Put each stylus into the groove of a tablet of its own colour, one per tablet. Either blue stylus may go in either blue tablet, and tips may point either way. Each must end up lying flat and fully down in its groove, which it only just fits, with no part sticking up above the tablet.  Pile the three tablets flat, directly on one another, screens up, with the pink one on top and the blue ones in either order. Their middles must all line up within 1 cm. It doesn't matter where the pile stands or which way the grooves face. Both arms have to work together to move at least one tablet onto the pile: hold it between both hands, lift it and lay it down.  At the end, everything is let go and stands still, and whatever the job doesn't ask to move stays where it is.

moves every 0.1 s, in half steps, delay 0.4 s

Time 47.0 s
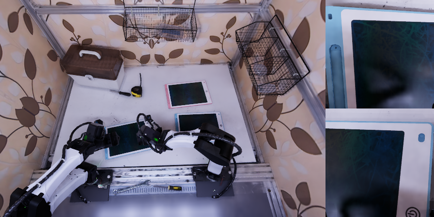C562 R475728332463579548591522534092 L427725321519590540594472518092

R457372483501474548500 L629394557523510460500
R473386482501470548500 L652396565525510456500
R495404479500468546500 L680400570526512453500
R508416480500468546500 L699398577530510448500
R517424483501466543500 L711396578530510445500
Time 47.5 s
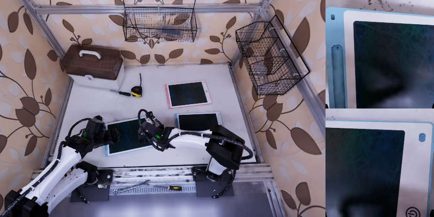C562 R479719333464579549592521533092 L431716323519589542594471518093

R523430484501466540500 L720392579529510444500
R526434485503464539500 L723392577527510445500
R527438483502462538500 L725394573526510443500
R521442481503460537500 L719394568526510443500
R512446479503458537500 L714396564525510444500
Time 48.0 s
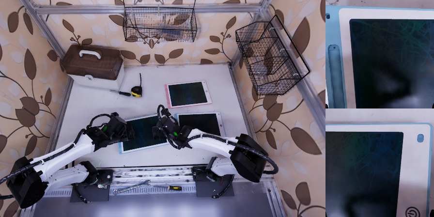C562 R499716335465579550593523530092 L450716326520591537596474513093

R504450478503456537500 L705398558523510445500
R499456477503454537500 L700402554520512445500
R492460474503452537500 L691406548519512446500
R486462473503452537500 L688410543517512447500
R483464473506452537500 L684414538518512449500
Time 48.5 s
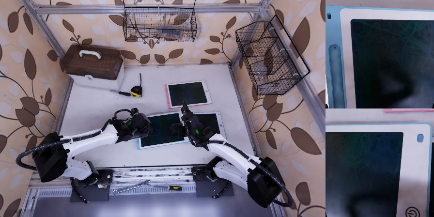C562 R522715338467579552594523525092 L474715331521591537596474510093

R481466472506452537500 L681416533516512450500
R479466473506454540500 L680416532515512451500
R477466477506454540500 L679416530513514452500
R476468480507456542500 L680420529512514450500
R477470484507456542500 L681424523512514450500
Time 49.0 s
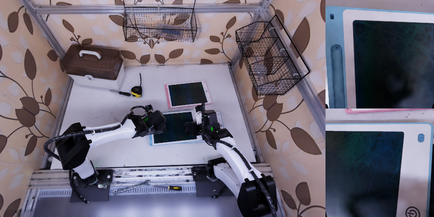C562 R538716340469579553595523522092 L489716335522590537596474507093

R479468488509460545500 L685428521510514452500
R483464492512462545500 L687428517510514452500
R484460499515466546500 L688430516510516452500
R484460499516468545500 L688430512510516452500
R481460501516472547500 L683432508509516453500
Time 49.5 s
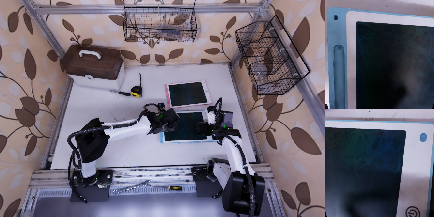C562 R555719341470580553595524518092 L506717340523590537596474505093

R476462500514474549500 L678434504507516454500
R461462500514474549500 L665430500508516451500
R451462500514476549500 L657428496508516451500
R428476491512476550500 L637438491508514451500
R414490484509478552500 L623450488508514451500
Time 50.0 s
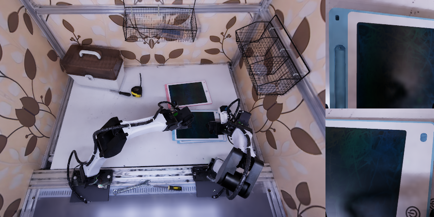C562 R572722343472579554596523515092 L523719344524590538596473502093

R404488484508476550500 L613448485508514451500
R403482482508478550500 L613442485506514449500
R405474483508478550500 L615440487508514448500
R405472483508478550500 L615438487508514448500
R404472481505478550500 L615438487506514449500
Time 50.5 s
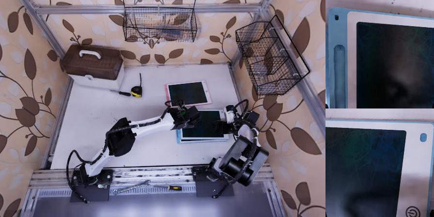C562 R579724345473579555596523515092 L530721346524589538596473501093

R403472479506478551500 L615436487508514451500
R403472479506478551500 L613436485508514451500
R403472479506478551500 L612436486508514451500
R399476477505478550500 L612426483510512447500
R395480475505480550500 L613418481512512443500
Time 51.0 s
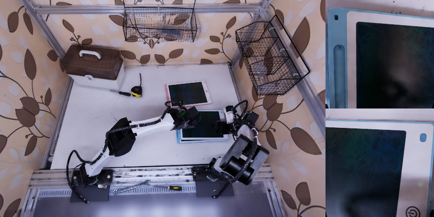C562 R579725345473578556596523516092 L530722346524589538596473501093

R393484472502480549500 L611416477514512442500
R393484472502478549500 L612404479514512439500
R397484474501478548500 L615392484515512437500
R400488474501480548500 L620384490516512435500
R401492473500480549500 L618396492513512438500
R402494470498480550500 L618412492512512440500
R398500461492482552500 L613432488509512446500
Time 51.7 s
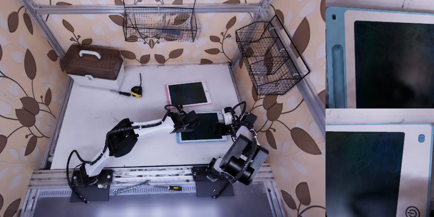C562 R577727344472578555596523516092 L528728343522590537597475502093

R394502452487484555500 L608452484503514452500
R394498452487484555500 L608450484503514452500
R395496453487482555500 L608450484502514450500
R395496453487482555500 L608450484502514450500
R395494453487482555500 L608450484502514450500
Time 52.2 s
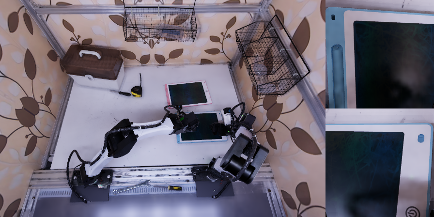C562 R577728345472578556596522517093 L528728343523589539597474502093

R395494453487482555500 L608450484502514450500
R395494453487482555500 L608450484502514450500
R395494453487482555500 L608448484502514450500
R395494453487482555500 L608448484502514450500
R396488462492482552500 L610414490509514446500
R399480470497482548500 L610380494514514439500
R401476473499482544500 L605374498514512439500
R406472477502480542500 L600366501515512441500
R408474476502480542500 L603368502515512441500
R410478475501482540500 L606368502515512441500
R406486465495482545500 L607382497514514442500
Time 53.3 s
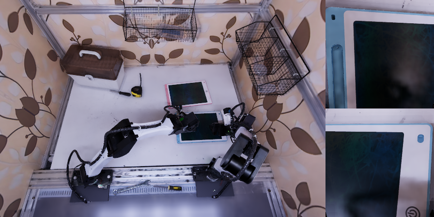C562 R577729345472578557596523516093 L528728343523589539597474502093

R399492455490482548500 L609394493509514443500
R399494455488482550500 L609394493509514443500
R402492456490482548500 L610392494511514442500
R404490459490482548500 L613390495511514442500
R404488459490482548500 L613388495511514442500
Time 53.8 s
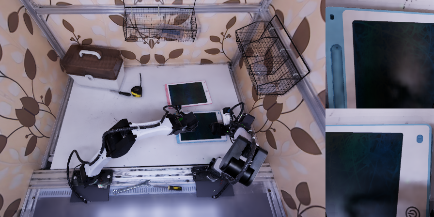C562 R576728345472577558596522517093 L527727343524589540596474502093

R405488461491482547500 L614386497511514442500
R405488461491482547500 L614386497511514442500
R405488461491482547500 L614384497511514442500
R405488461491482547500 L614386497511514442500
R420488468492484542500 L591412498507512454500
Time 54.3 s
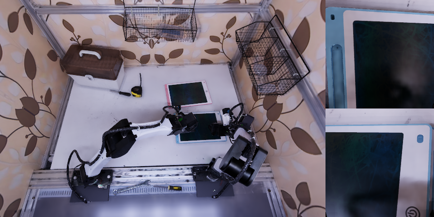C562 R576728344472577557596523517093 L526728342523589539597474502093

R436490474493486536500 L568440500503508466500
R448492477493490529500 L547456502501506477500
R460492484494492523500 L528470502500504486500
R469490487495494518500 L516478501499502491500
R479492490497496514500 L501488502498502497500
R479492488497494517500 L499482503
R481490486495494518500 L498476504498502494500
R481480486495494518500 L487470502497502495500
R485470486495494518500 L479466498496502498500
R491454494502494513500 L483446500
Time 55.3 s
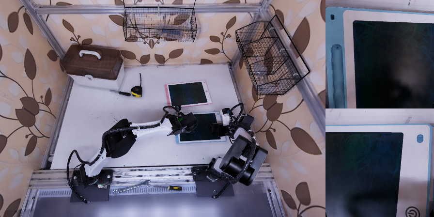C562 R575729344472577557596523516093 L526728342523589539597475502093

R495438503507494510500 L488430504
R473424517511494505500 L488424518505502497500
R450414522509494503500 L487418533509502496500
R408418532507496503500 L482420566517502496500
R386428539 L476422596524502496500
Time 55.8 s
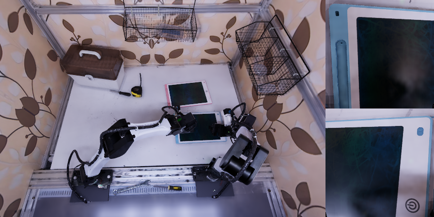C562 R576727342469579553595528515093 L525726341523590538597474501093

R389454562498506504500 L472436619529500497500
R409474587498512501500 L474446627534502496500
R464488624502518499500 L479452628535502495500
R507494651505518497500 L484458628535504495500
R540494664511516495500 L484470628535504498500
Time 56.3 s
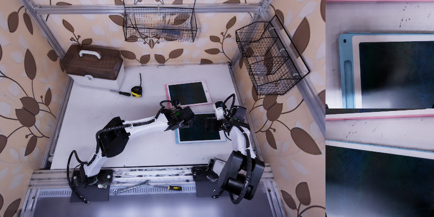C562 R564717347466577554594524524093 L524719346525588541596473500093

R544490666514508495500 L485482629535504498500
R545490661514504495500 L485502629534504501500
R543492657514500495500 L485514627534506501500
R539496653511496495500 L487524623534506501500
R539500648508494494500 L490530619536506499500
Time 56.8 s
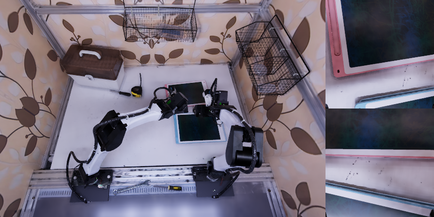C562 R555721369471582549596523517093 L518714370527578556595470495093

R531500619507494495500 L493526599533504499500
R523500583502494496500 L497518580530504498500
R513496537 L500500553523504499500
R505492514 L501488536518502498500
R501490502 L498490526512500499500
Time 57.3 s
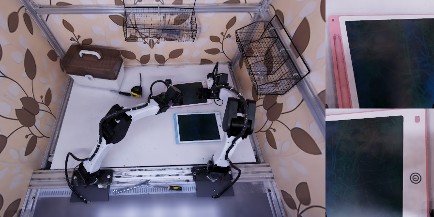C562 R563724398475581553597519516093 L514721388528569566595472489093

R501488502 L493496522508500502500
R501488504 L491502518
R501486504 L490504517
R501488504 L490506514
R498494501 L492508510
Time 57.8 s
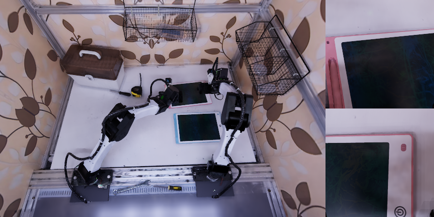C562 R565726408477582553597517516093 L515723396531561573595472484093

R496496501 L496506505
R494498499
R496498501 L503496501
L503496501
L503496501
